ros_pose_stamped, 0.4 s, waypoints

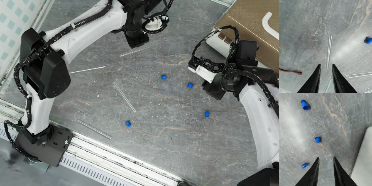R 388 -167 75, 12 19 -97, 97 -21 8, 31. L 432 123 82, 7 -6 -100, -71 -70 -1, 30. Camera 155 -5 751, 15 7 -99, 39 -92 0
right_pose: {position: {x: 0.3876, y: -0.1665, z: 0.0748}, orientation: {x: -0.771, y: -0.627, z: -0.108, w: 0.034}}
right_gripper: {position: 0.0307}
left_pose: {position: {x: 0.4324, y: 0.1233, z: 0.0817}, orientation: {x: 0.922, y: -0.385, z: 0.045, w: 0.014}}
left_gripper: {position: 0.0304}

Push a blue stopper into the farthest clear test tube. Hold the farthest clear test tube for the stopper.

right_pose: {position: {x: 0.3733, y: -0.1554, z: 0.0679}, orientation: {x: -0.708, y: -0.706, z: -0.019, w: 0.014}}
right_gripper: {position: 0.0301}
left_pose: {position: {x: 0.4170, y: 0.1258, z: 0.0786}, orientation: {x: 0.912, y: -0.409, z: -0.011, w: 0.001}}
left_gripper: {position: 0.0300}
